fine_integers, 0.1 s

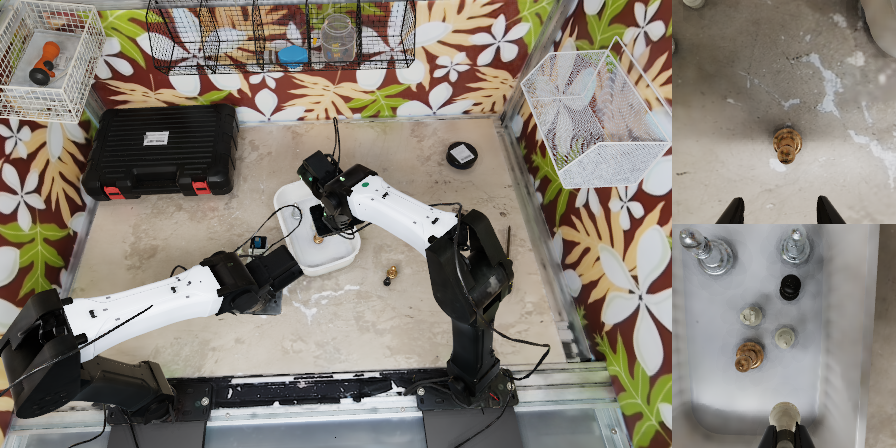R 344 -54 102, 28 9 -95, 30 -96 0, 12. L 185 103 87, 30 3 -95, -6 -100 -5, 39. Camera -111 -48 899, 50 -1 -87, -4 -100 -1
34428,-5424,10200,-30284,-4570,-4605,1167,18461,10298,8692,-30620,1101,-4606,3942

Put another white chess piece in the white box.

34954,-5578,11122,-30215,-4297,-5125,0,18568,10098,8842,-30876,697,-5118,3972
